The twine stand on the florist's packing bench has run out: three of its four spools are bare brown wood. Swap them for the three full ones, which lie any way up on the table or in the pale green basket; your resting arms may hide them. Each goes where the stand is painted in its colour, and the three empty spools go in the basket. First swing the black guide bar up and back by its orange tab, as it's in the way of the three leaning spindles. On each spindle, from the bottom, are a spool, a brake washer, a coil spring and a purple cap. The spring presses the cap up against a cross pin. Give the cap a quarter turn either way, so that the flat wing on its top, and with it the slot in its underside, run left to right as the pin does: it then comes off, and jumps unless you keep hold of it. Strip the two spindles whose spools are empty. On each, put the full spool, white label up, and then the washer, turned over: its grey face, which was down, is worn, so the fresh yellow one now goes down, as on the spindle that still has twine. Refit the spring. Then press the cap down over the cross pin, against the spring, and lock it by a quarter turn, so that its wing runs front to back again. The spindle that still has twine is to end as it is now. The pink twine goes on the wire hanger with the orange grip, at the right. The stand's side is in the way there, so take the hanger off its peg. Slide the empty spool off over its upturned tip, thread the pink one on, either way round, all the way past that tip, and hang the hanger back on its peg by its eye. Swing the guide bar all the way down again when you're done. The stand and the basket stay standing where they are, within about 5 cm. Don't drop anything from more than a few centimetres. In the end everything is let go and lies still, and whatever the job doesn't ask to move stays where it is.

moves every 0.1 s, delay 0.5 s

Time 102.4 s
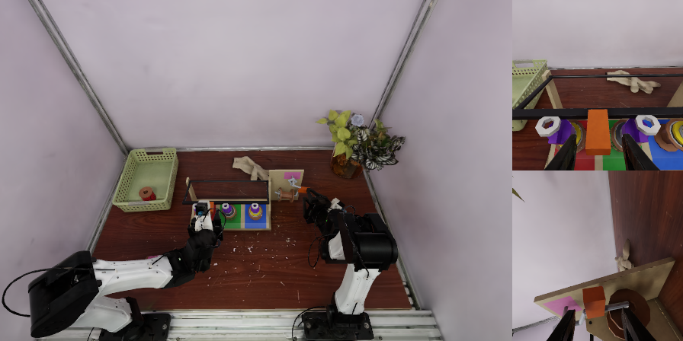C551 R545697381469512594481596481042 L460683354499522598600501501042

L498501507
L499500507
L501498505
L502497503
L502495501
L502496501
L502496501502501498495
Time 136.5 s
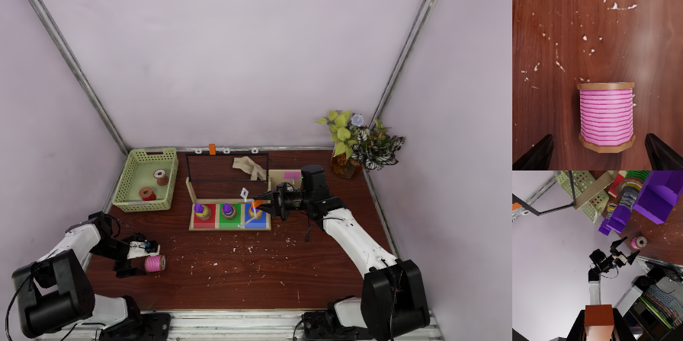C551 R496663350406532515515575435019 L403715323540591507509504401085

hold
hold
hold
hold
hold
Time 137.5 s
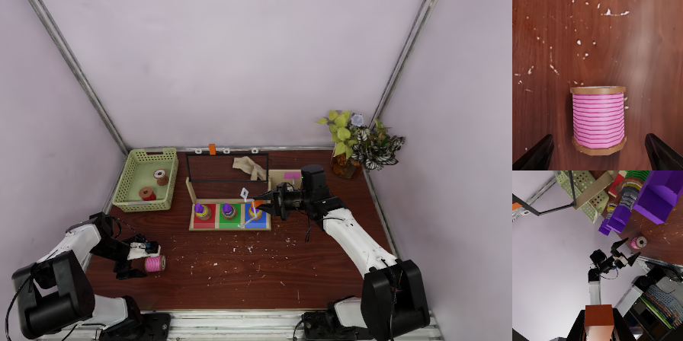C551 R496663350406532515515575435019 L405714321541591505510501400085

R493477477529502510490 L505514508503498499500
R492475479531503512490 L504513509503498499500
R493474481532504512490 L503509509503499499500
R493473481532504513490 L502505510503499499500
R494471482532505513490 L501502509503499498500
R495470481532505513490 L500502507502499498500
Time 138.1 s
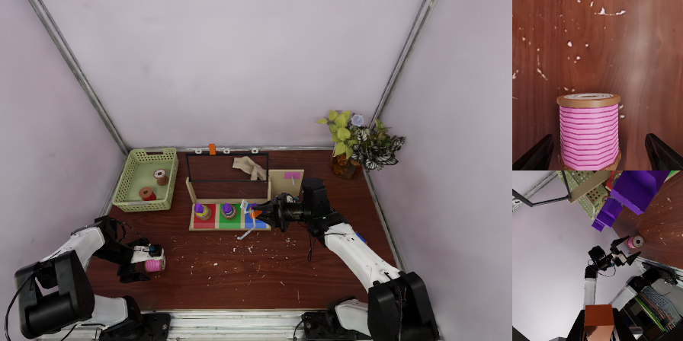C551 R495667342405527517513581442019 L407718319541591503510499401085

R497471486527506512490 L501501506
R499472490524506511490 L501501506
R501475498518506509490 L501500506
R502480502513505506490 L500499505
R503482503510504505490 L500499504502500499460
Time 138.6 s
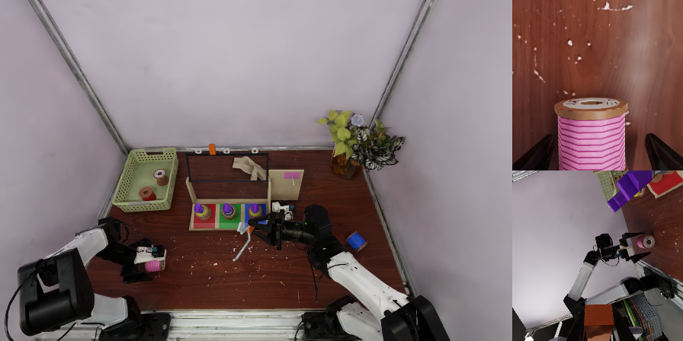C551 R492665331403510521503595470019 L408721320540591504511500401085

R502486503508504504490 L500499503501500500460
R502487502507503503490 L500499502501500500460
R502489502506503503490 L500499501500500500460
R502491501504502502490 L499499501500500500460
R501493501503502502490 L500499501500500500460
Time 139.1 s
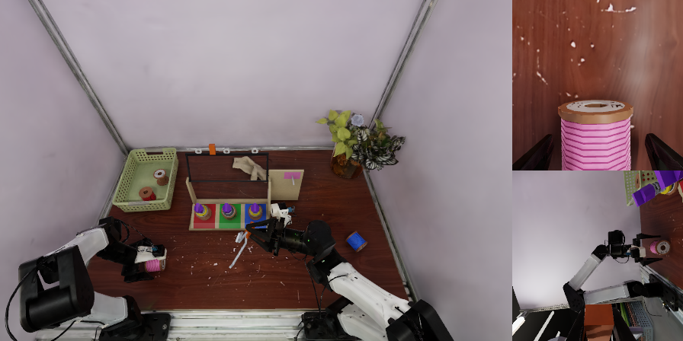C551 R490662326403499524496599487019 L408721321542591505511500401085

R501496500
hold
hold
hold
R499502500 L500488499
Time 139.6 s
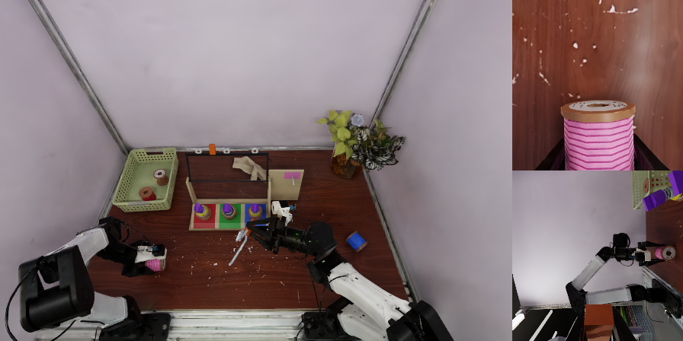C551 R491659327404495526493599493019 L408721321542591506511501401053

L500476499
L510466495495497498490
L520461490490495495490
L521473485489495494490
L527478481484492492490
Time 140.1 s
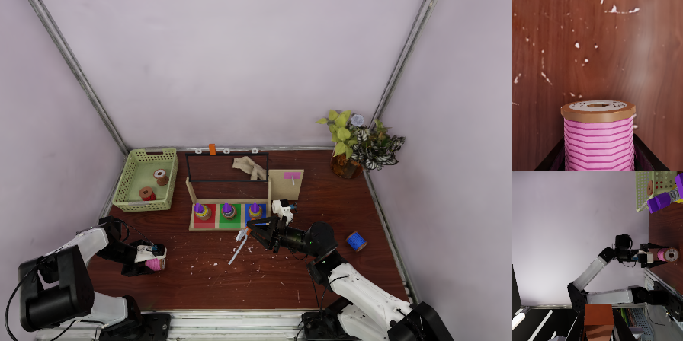C551 R491657327404494527492599494019 L408721322542591506511501401053

L533480479481489491490
L529482483484491492490
L530479485483489491490
L533477484482487490490
L527481487485489492490
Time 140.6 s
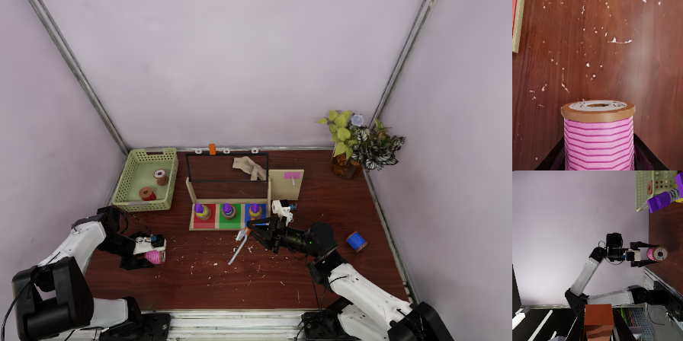C551 R491657327404494527492599494019 L411710323544590504514498401053

L531479485483489491490
L533477485481487491490
L527480488485489493490
L530478486484488491490
L532475485482487491490
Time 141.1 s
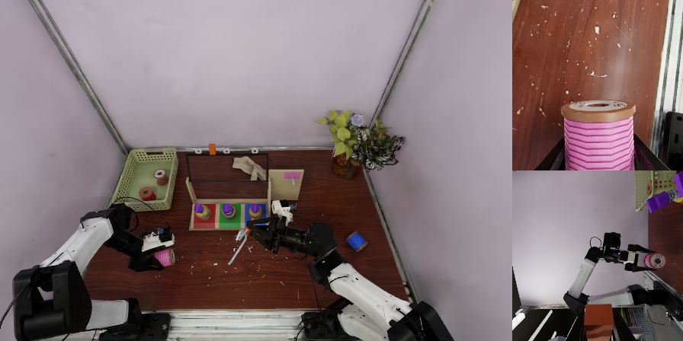C551 R491658327404494527492599494019 L423703319553584492522478405053

L526479488485489492490
L529477487483489491490
L531475486482487490490
L525479489486490492490
L527476487484489491490
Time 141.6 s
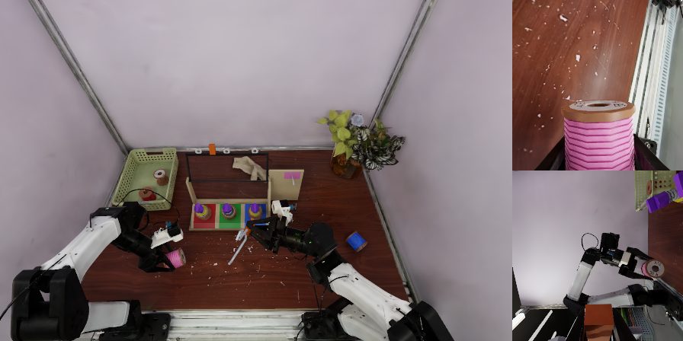C551 R491658327404494527492599494019 L434697315562577484530458414053

L529475487482487490490
L535471484480486489490
L537470483479485487490
L534472484478485487490
L532475486478485488490
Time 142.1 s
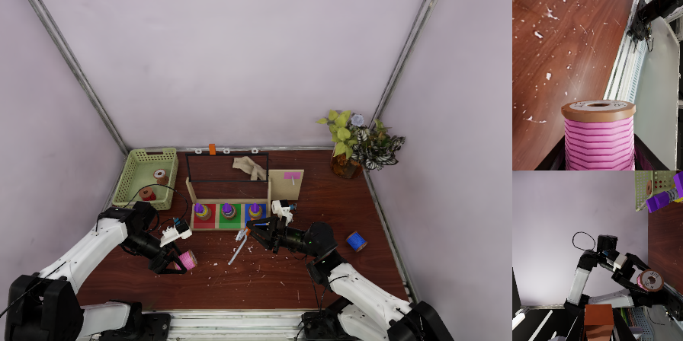C551 R491658327404494527492599494019 L445690310571567478534440427053

L529477490480486489490
L527478492482487490490
L527476492482486489490
L529473491482486488490
L530469489481485487490
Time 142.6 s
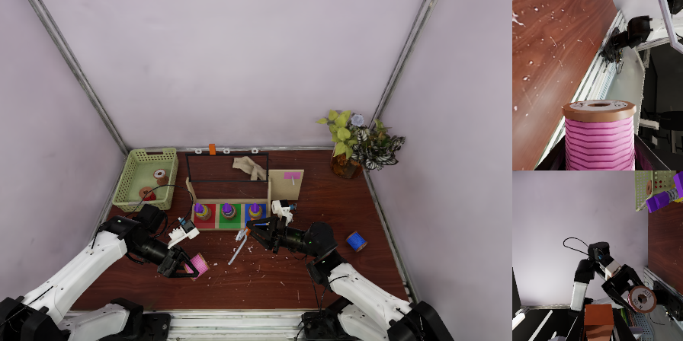C551 R491658327404494527492599494019 L457680303582552475535422449053

L529466491481484487490
L523473501486484490490
L516475503489484490490
L510478503491484491490
L506480500494485492490
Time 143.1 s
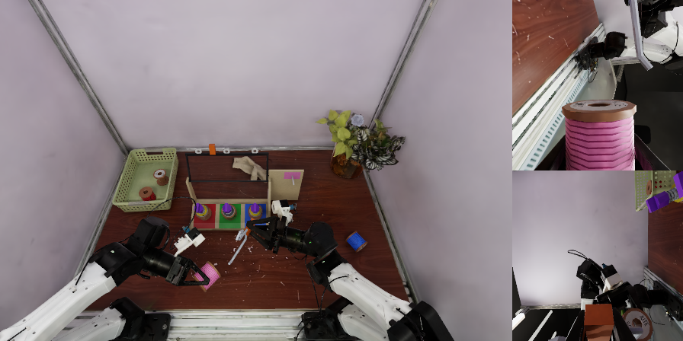C551 R491658327404494527492599494019 L466673294589537475531408474053

L503484505497488492490
L501489514499488493490
L503497521500489495490
L505496521503492496490
L507493519506494495490
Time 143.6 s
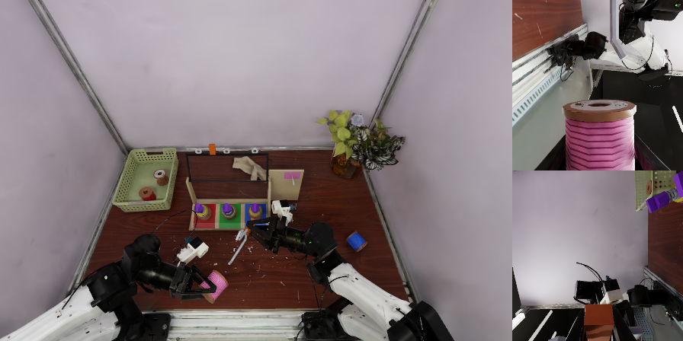C551 R491658327404494527492599494019 L472666287594525478525403497053

L508493518506495495490
L507491516507496494490
L507489516508497493490
L505489512508497493490
L504488509508498493490
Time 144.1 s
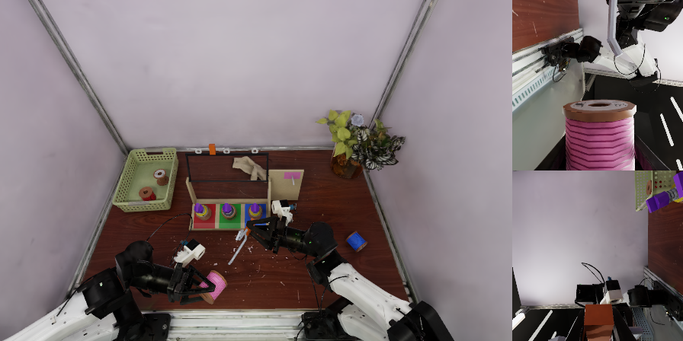C551 R491658327404494527492599494019 L472665288596522483523403506053

L503487507508498493490
L502488506508498494490
L502490507508498494490
L502490507507497495490
L502491506507498495490
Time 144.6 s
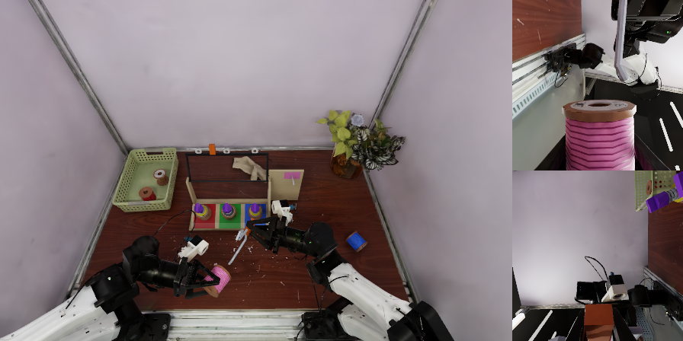C551 R491658327404494527492599494019 L474667291596522484524403507053

L501493505506498496490
L501496504504498497490
L500499503502498499490
L500501502
hold
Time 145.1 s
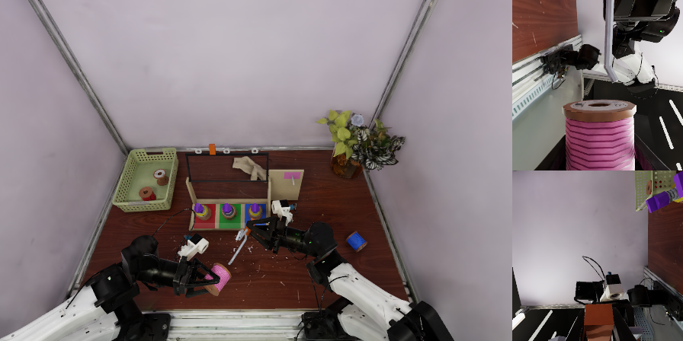C551 R491658327404494527492599494019 L474665292597520485521402505053

hold
hold
hold
hold
L503501498498499499490
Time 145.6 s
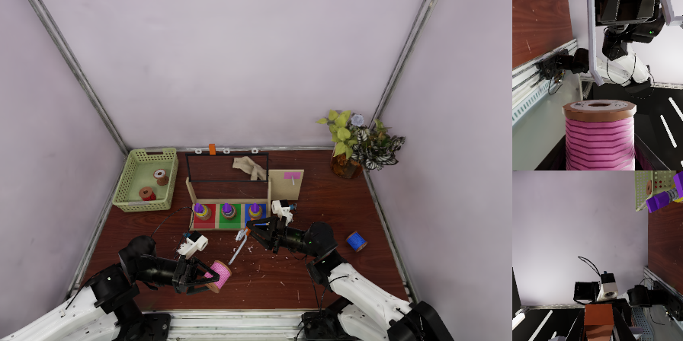C551 R491658327404494527492599494019 L474663293598517487518402501053

L505500497497498497490
L507499498496496496490
L507495500496495495490
L507491503496494494490
L507491503496494494490
L506492503497495495490
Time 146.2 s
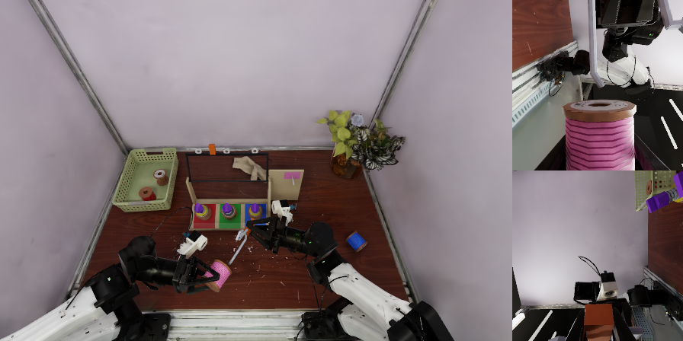C551 R491658327404494527492599494019 L474664293598517488518402501053

L504493502498497496490
L502494503498498497490
L501496502
L502498504
L503499506499499499490
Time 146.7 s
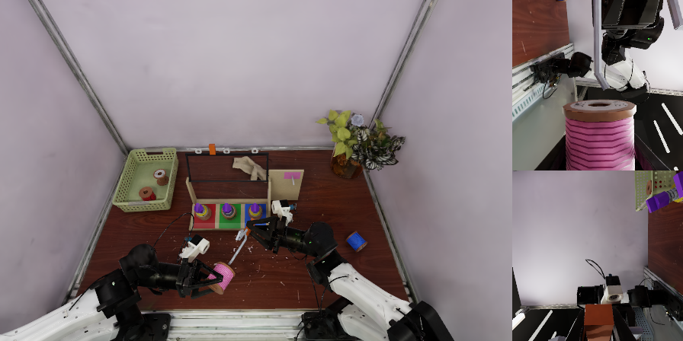C551 R491658327404494527492599494019 L477664292599513492514401506053

L503500506
L503500507
L504499507
L504499505
L504499505
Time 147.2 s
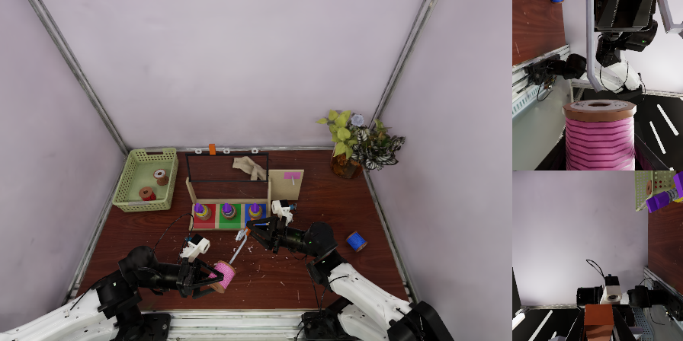C551 R491658327404494527492599494019 L477663293599511494511401507053

L504497505
L503496504
L502496501
L501495499
L500495498
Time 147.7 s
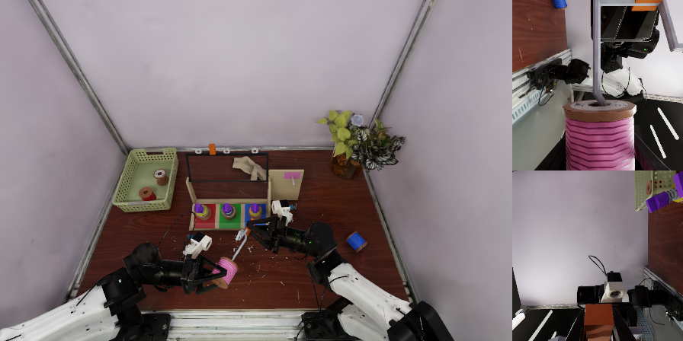C551 R491658327404494527492599494019 L479664296599512496512401508053

L500495498
L500496498
L500496499
L501496499
L501497499
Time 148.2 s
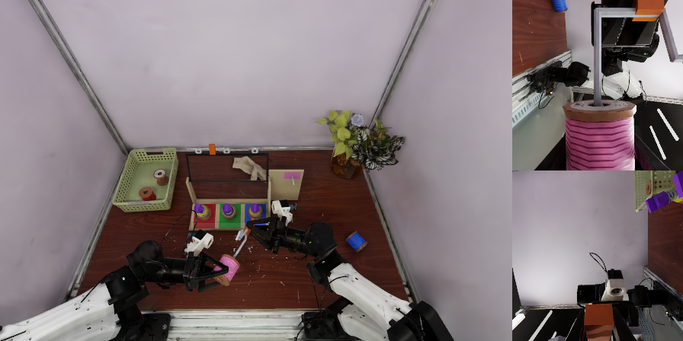C551 R491658327404494527492599494019 L480665297599511496512401508053

L501497500
L500496500
L500497500
L500497500
L500498500
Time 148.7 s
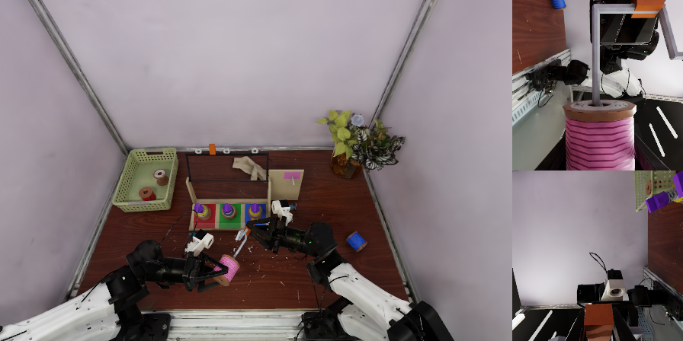C551 R491658327404494527492599493019 L479664297599511494511401508053

hold
hold
hold
hold
L502502504
L505503508
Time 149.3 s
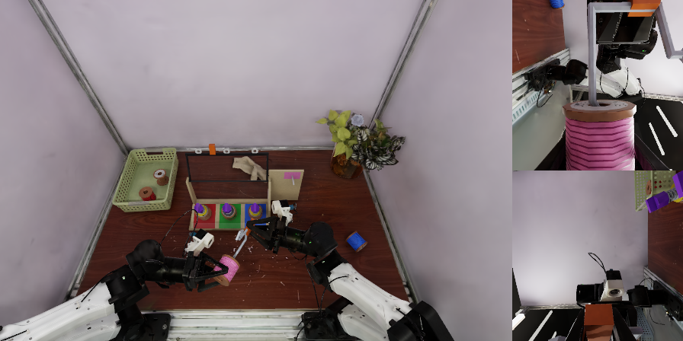C551 R491658327404494527492599493019 L480664297599510494511401507053

L508504514
L509503517
L509501517
L509499516
L509501516
L508501515
L505500511
L504500509502501498490
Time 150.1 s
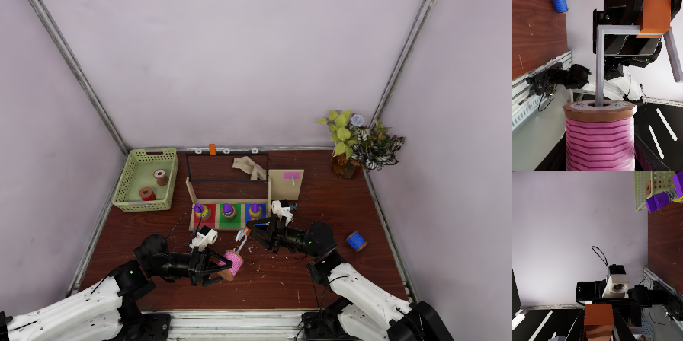C551 R491658327404494527492599493019 L482665302599512495512401509053

L504499508503501498490
L505499508503501499490
L504499508
L503501507
L502505506
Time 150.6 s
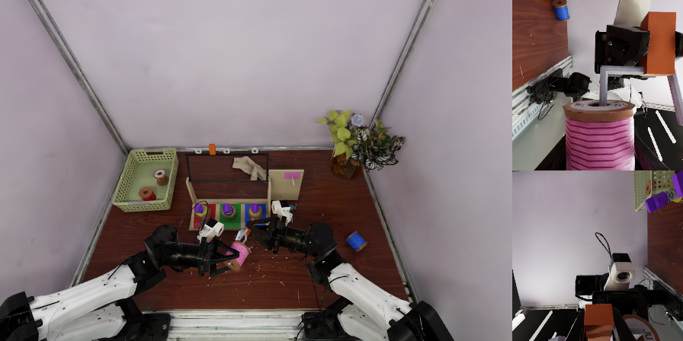C551 R491658327404494527492599493019 L486667308599512495512401511053

L502506505
L501504503
L500502501
hold
hold
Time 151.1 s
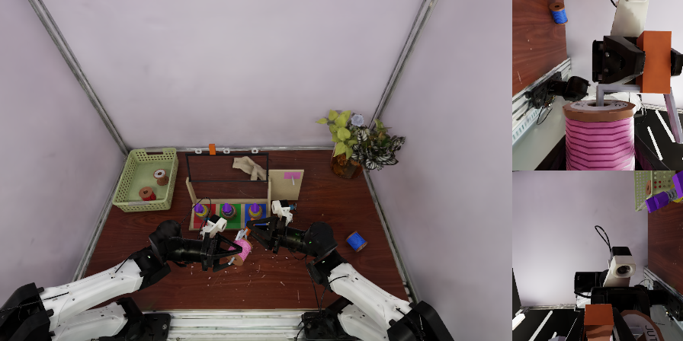C551 R491658327404494527492599493019 L487667311599511495512401510053

L499502500
L499503500
L499503500
L500504500
L500503500
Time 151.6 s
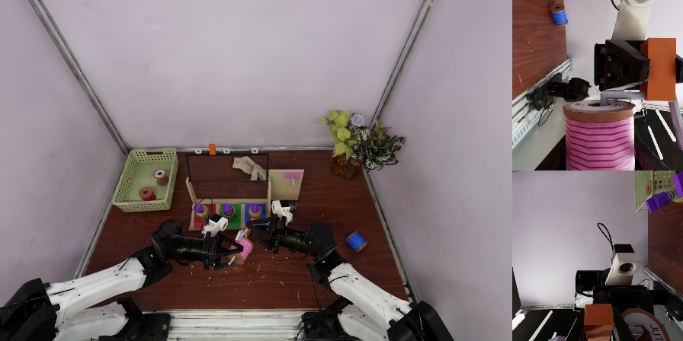C551 R491658327404494527492599493019 L488667312599511494511401509053

L500503500
L499502499
L499502499
L499502499
L499502499499500500521
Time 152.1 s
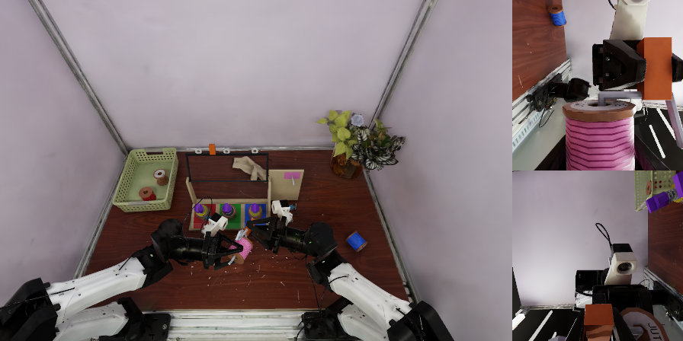C551 R491658327404494527492599493019 L488667312599511494511401507053

L499502499499500500521
L500501500499500500519
hold
hold
hold
hold
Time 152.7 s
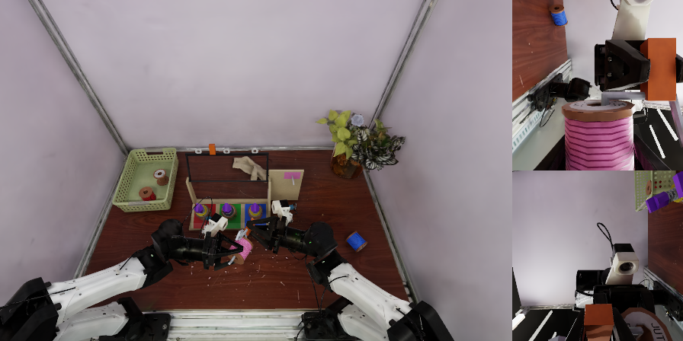C551 R491658327404494527492599493019 L488668312599511494511401508063

hold
L488499501
L476498501
R508504505499504499490 L464499503501500503467
R516508511498508499490 L460500502501501507467
R526515518497514499490 L466506506502502514482
R533522523495518498490 L474510508502502519500
